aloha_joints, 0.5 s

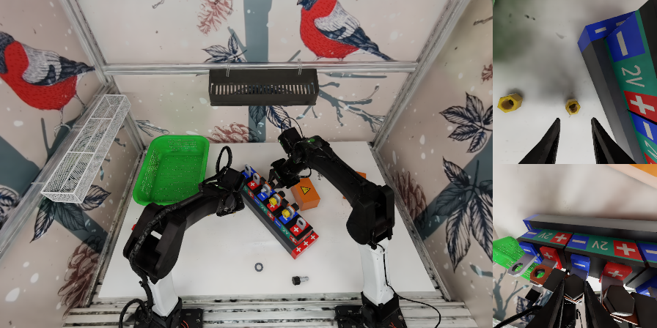R joints 28 123 119 -67 -20 83, 406 -34 149, 9 43 -90, -79 -52 -32, 24. L joints -29 103 67 -29 -6 -43, 371 120 58, 41 -10 -91, 22 -95 20, 40. Camera -111 72 887, 64 -1 -77, -2 -100 0
[-0.505, 1.791, 1.167, -0.505, -0.107, -0.747, 0.44, 0.486, 2.154, 2.071, -1.173, -0.355, 1.456, 0.26]

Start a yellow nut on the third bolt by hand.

[-0.463, 2.007, 1.547, -0.958, -0.012, -1.078, 0.45, 0.485, 2.160, 2.074, -1.175, -0.371, 1.450, 0.00]
